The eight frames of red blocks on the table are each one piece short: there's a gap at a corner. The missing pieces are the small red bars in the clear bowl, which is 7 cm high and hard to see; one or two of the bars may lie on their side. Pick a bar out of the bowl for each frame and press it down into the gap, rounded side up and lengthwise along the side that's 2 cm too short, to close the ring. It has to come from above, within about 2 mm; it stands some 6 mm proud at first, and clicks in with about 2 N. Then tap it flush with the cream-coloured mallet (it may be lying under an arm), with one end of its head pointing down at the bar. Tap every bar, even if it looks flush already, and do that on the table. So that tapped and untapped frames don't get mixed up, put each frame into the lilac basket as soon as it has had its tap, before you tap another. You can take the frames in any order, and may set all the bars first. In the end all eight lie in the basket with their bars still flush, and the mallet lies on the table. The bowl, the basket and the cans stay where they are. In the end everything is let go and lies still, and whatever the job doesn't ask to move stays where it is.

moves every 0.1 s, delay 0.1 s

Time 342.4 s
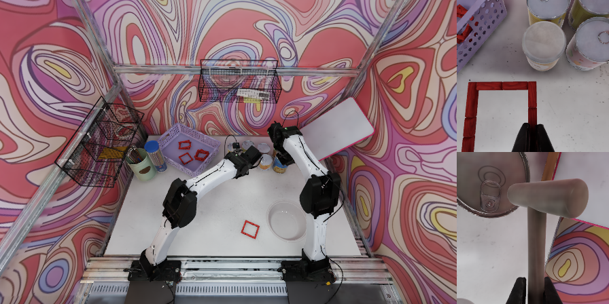C551 R583680382557580519576440526012 L509693382488581557599506513007

R486488475504493501490 L471464518504494495494
R482490470504490501490 L466463521504492495494
R484488483506492502490 L474465516504494495494
R484491487507491502490 L472467518504494495494
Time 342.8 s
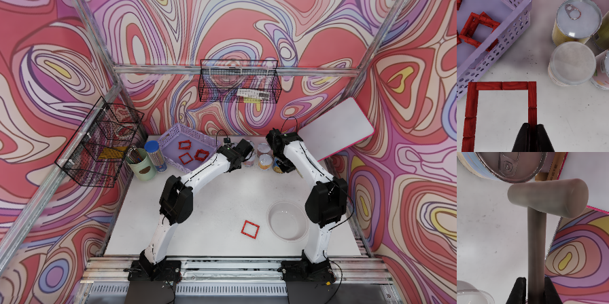C551 R580679372557580520574440532012 L499691388483581556598506521007

R484496484506491502490 L470472518504493496494
R482499476504488501490 L465474521504492496494
R484494485505491502490 L473474517504494496494
R485493487506491503490 L471478518504493496494
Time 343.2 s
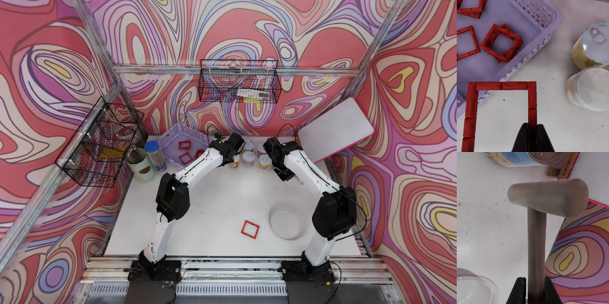C551 R577680364554580525570440538012 L490690393478581555595505529007

R484496484505491503490 L471482519504493496494
R482501475503490502490 L467486523503492497494
R483497484504492502490 L474486519503494497494
R484498484504493503490 L473492521503493497494
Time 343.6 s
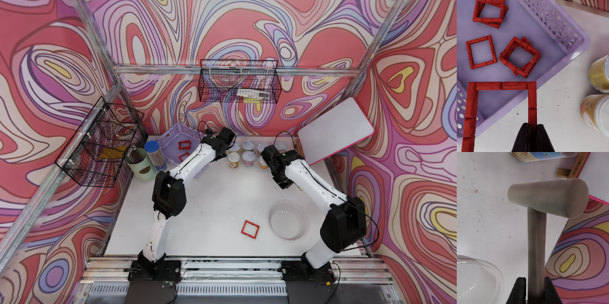C551 R574681357552580530567440544012 L480688399475580554593504538007

R484500482504492503490 L473500519502493498494
R483503474503491502490 L469505523501492498494
R485499483504493502490 L476501519502494498494
R486499484504494503490 L474501521503493498494
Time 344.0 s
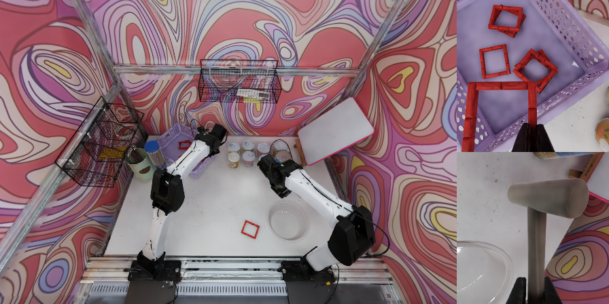C551 R570683349549580534562440550012 L471691404470580551589505545007

R485501481504494503490 L474502521503492498494
R483504473504493503490 L471506526504490497494
R486500482504495503490 L476503521504492498494
R488501482504496503490 L475507520503492498494
